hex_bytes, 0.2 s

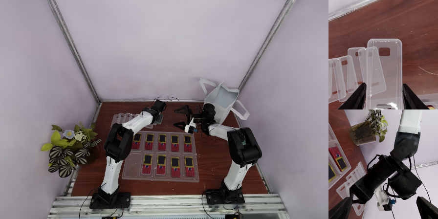R 89 662 497, -100 2 -3, -2 -97 26, 94. L -42 799 603, -2 82 57, 95 19 -23, 52. Camera 903, 2 76 65, 100 -3 0

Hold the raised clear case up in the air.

7DF77B8598238259D500F7117D27186C27F5940770
